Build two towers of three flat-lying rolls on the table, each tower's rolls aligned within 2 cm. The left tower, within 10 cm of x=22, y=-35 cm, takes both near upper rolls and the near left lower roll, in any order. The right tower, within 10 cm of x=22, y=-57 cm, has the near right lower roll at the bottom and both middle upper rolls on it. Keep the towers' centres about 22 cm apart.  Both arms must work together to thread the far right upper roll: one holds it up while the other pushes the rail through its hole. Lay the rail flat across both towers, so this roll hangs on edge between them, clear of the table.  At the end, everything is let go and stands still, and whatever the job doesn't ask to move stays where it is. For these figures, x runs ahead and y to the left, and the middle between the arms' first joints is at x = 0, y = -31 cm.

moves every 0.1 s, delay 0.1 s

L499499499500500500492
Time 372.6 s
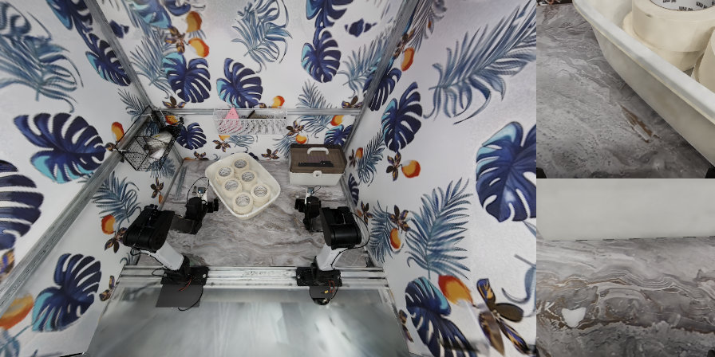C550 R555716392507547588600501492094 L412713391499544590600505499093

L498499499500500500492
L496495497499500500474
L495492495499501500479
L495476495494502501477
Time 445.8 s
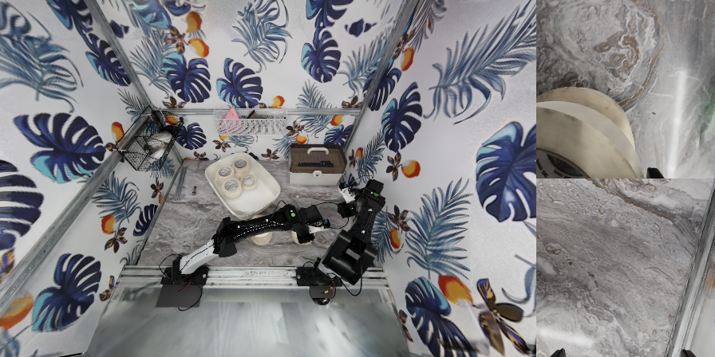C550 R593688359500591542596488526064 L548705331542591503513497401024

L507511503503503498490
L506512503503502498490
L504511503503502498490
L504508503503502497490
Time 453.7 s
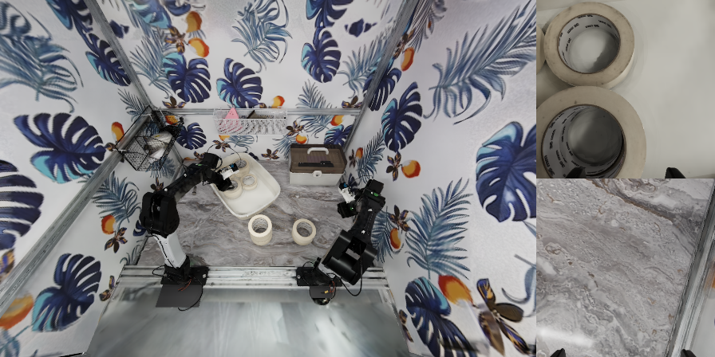C550 R593688359500591542596488526064 L448693401545584532554503416046

L501515499495501498500
L501516499495500498500
L501513499495500498500
L501508498497500499500
L501502499
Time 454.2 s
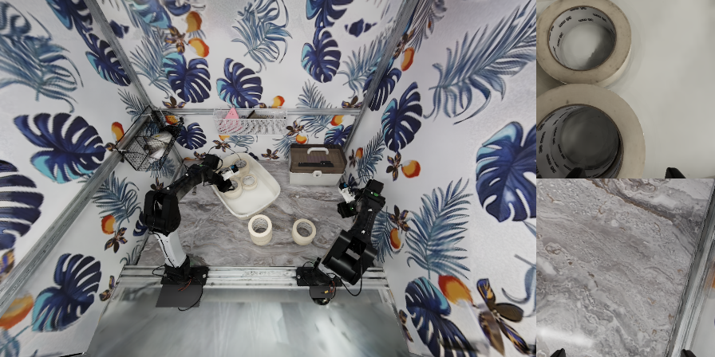C550 R593688359500591542596488526064 L448697401546584528553499415046

hold
hold
hold
L504512502
L507522504
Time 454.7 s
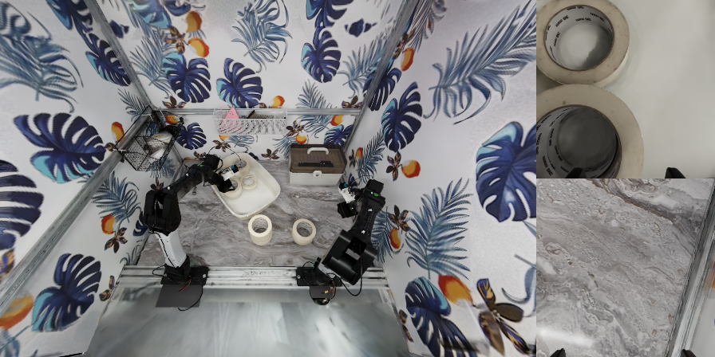C550 R593688359500591542596488526064 L449697401546584528553499415046

L509527505
L510527506
L510521507
L510515507
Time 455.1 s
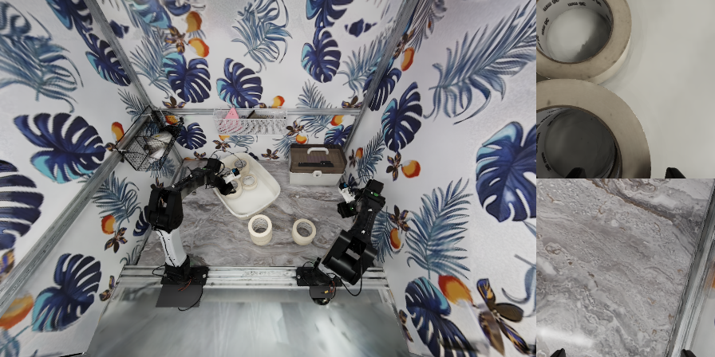C550 R593688359500591542596488526064 L449706401546585526553497416046

L509512507
L506510505
L506510504
L505510503
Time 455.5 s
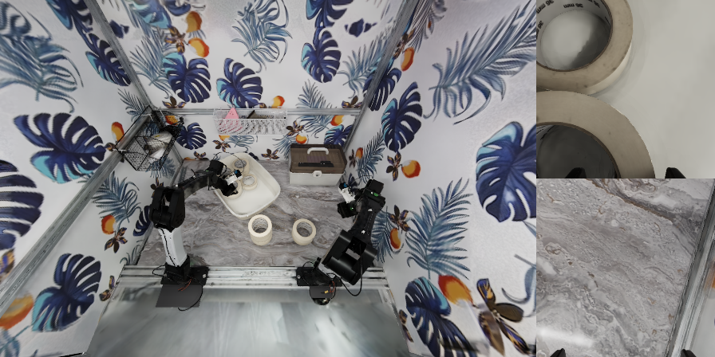C550 R593688359500591542596488526064 L451709403547584527553498415046

L506511503
L506512503
L505510502
L504507502
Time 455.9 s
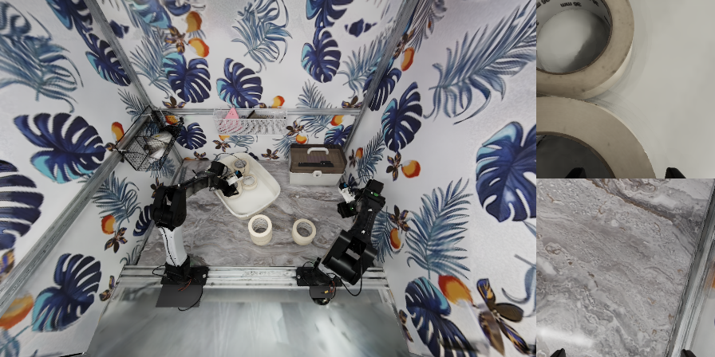C550 R593688359500591542596488526064 L452712403547584528553498415046

L503505501
L502503501
L502504500
L502504500
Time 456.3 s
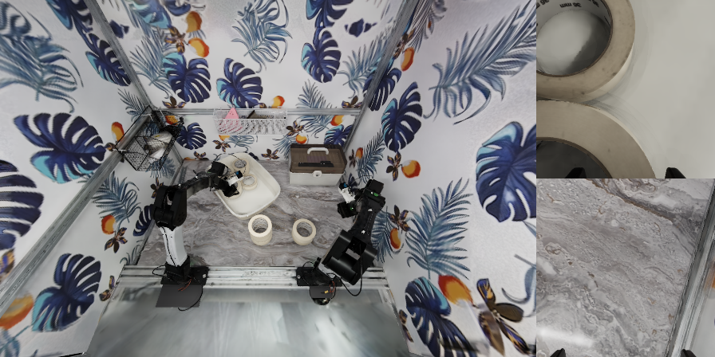C550 R593688359500591542596488526064 L452712404547584528553498415046

L501504500
L500503501
L499502501
hold
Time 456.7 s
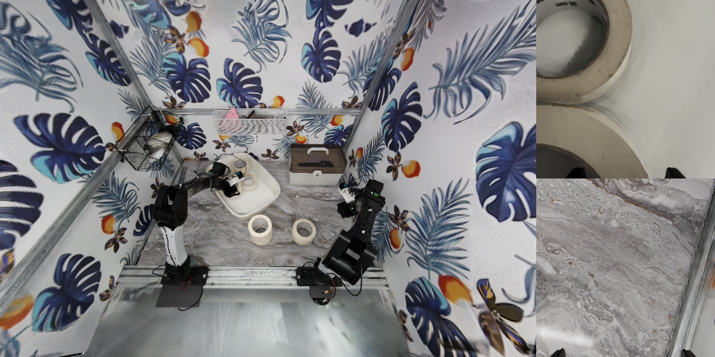C550 R593688359500591542596488526064 L453713403546584528553498416046

hold
hold
hold
L500499500500500500460
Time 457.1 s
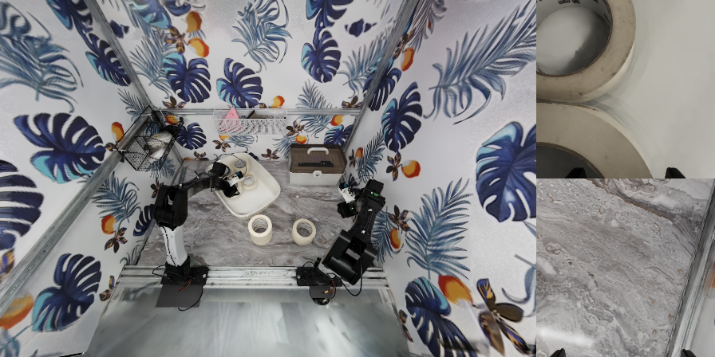C550 R593688359500591542596488526064 L453713404546584528554499416046

L500499500500500500460
L500499500500501500474
L500500500500501500474
L500500500500501500474
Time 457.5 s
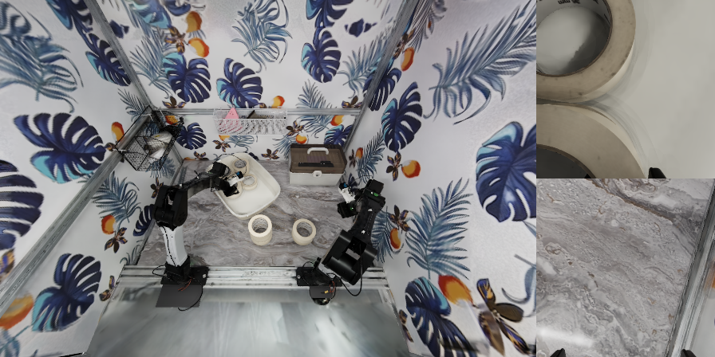C550 R593688359500591542596488526064 L453713404546584528554499416026

L501492498
L502483496
L504462493
L506442489
L507421492502502499490
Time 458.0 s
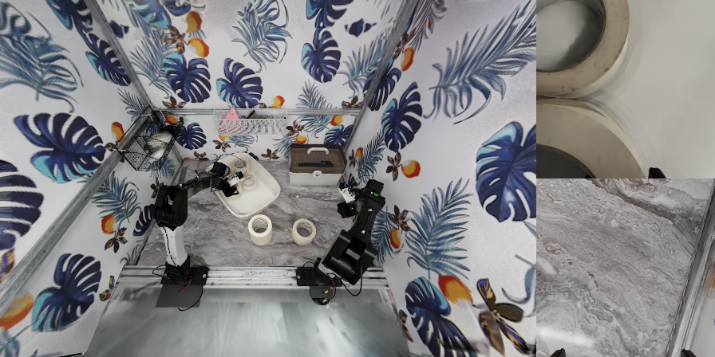C550 R593688359500591542596488526064 L453712402545586525554496416026

L505429496505501498490
L503424496506501498490
L512441485503502498490
L523449478502502499490
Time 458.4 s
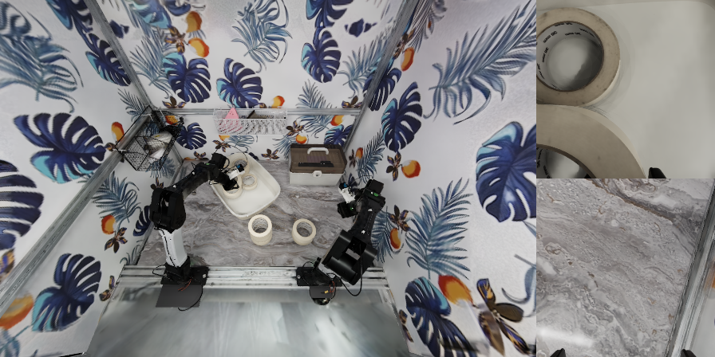C550 R593688359500591542596488526064 L455696402545585525553497415026

L523459478503502499490
L527467476503502498490
L527470479505500498490
L531473479506500497490
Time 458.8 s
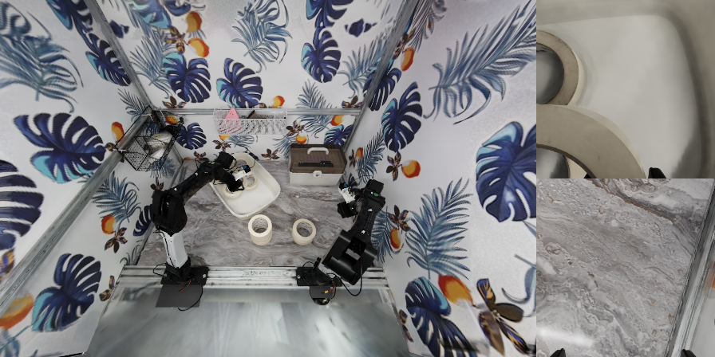C550 R593688359500591542596488526064 L465692394546587521549495413026

L521476485506499497490
L525477485506499497490
L527478485507499497490
L531478483507499497490
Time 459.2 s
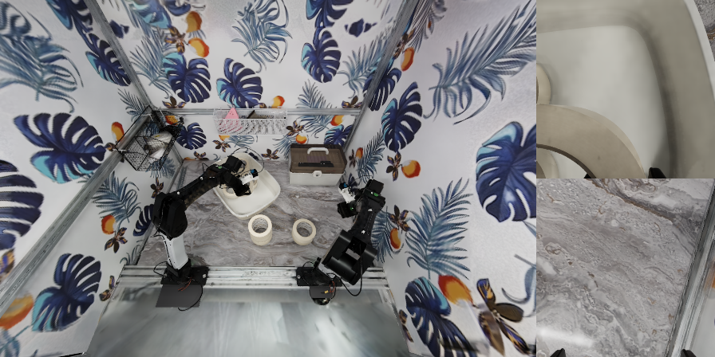C550 R593688359500591542596488526064 L474692387545587519547495412026

L524476487507499496490
L527475487507499495490
L527475487507498495490
L531476484507498496490
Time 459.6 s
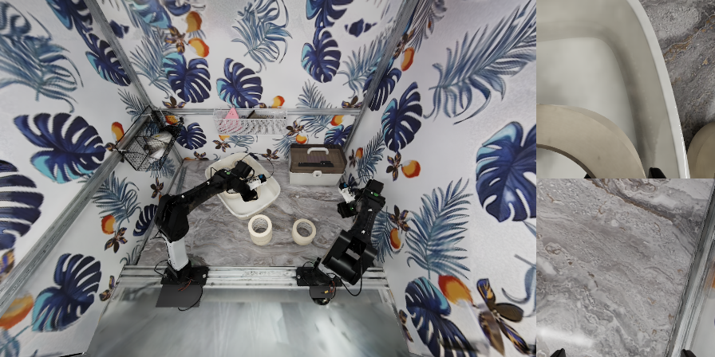C550 R593688359500591542596488526064 L484693380545588518546495411026

L525476488507498495490
L527477487507499495490
L528478488507498495490
L532479486506498495490
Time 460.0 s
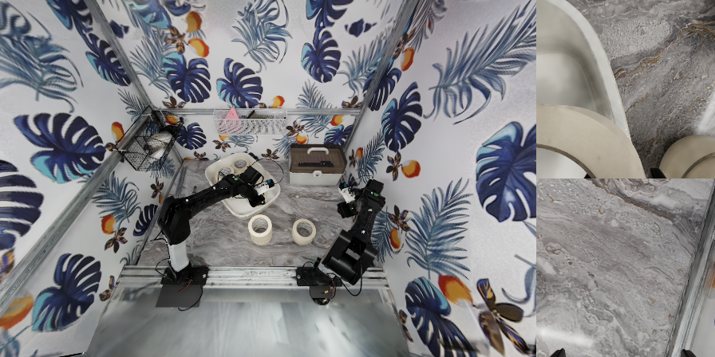C550 R593688359500591542596488526064 L493693373545587518544496410026

L526479491506498495490
L530481489505499495490
L532482491505498495490
L538483489505498495490
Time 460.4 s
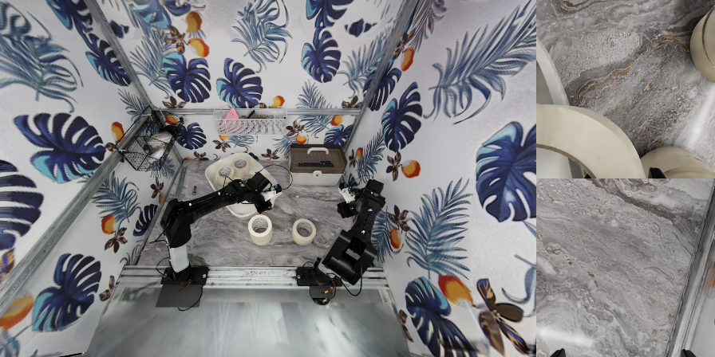C550 R593688359500591542596488526064 L502692365546587518543496410026

L531484495505498496490
L533485492505499496490
L534485491505499496490
L538485488505499496490
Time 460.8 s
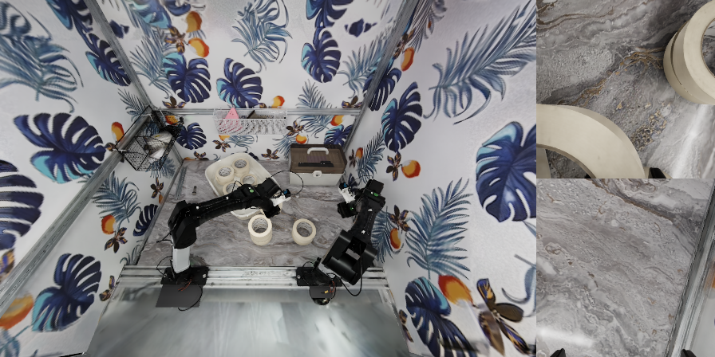C550 R593688359500591542596488526064 L512693359546587518542497409026

L529485493504498496490
L530486490503498496490
L530487489503498496490
L536487486504498496490
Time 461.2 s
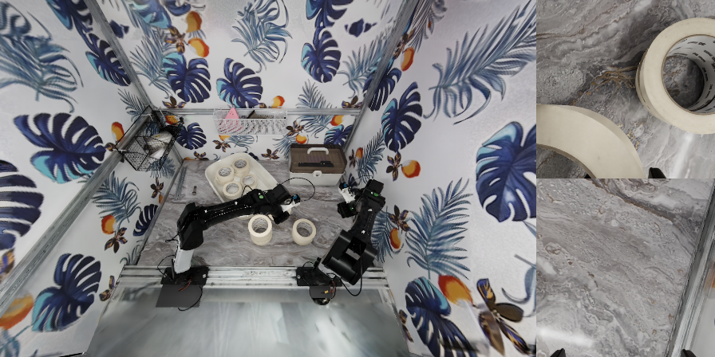C550 R593688359500591542596488526064 L522693353547586518540497408026

L527487492504498497490
L529487488503499497490
L530487488503499497490
L536487485503499497490
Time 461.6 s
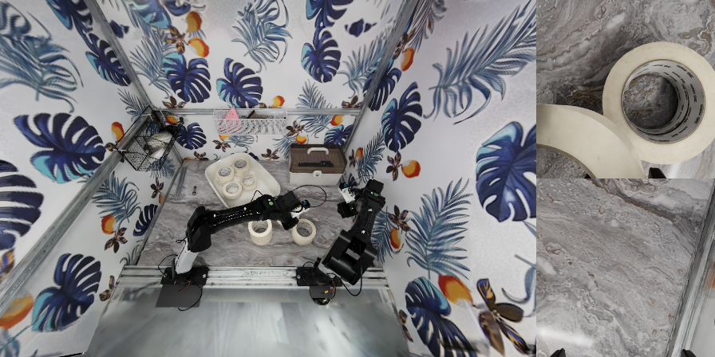C550 R593688359500591542596488526064 L532694346548586518539498408026

L526489491503498498490
L526491487502499498490
L527492486
L532491486503498498490
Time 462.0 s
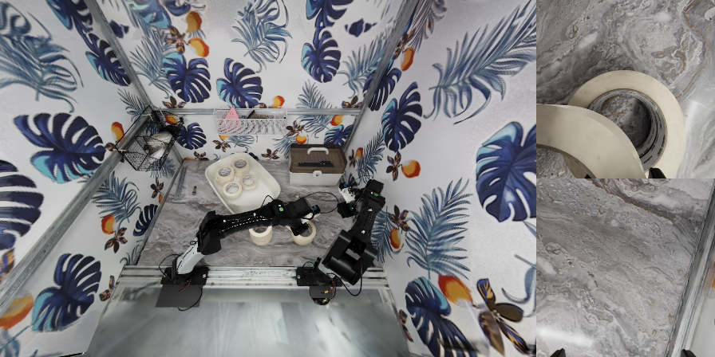C550 R593688359500591542596488526064 L542695340548586518538498407026

L524491490503498498490
L516499491
L510503496502499500490
L512503499
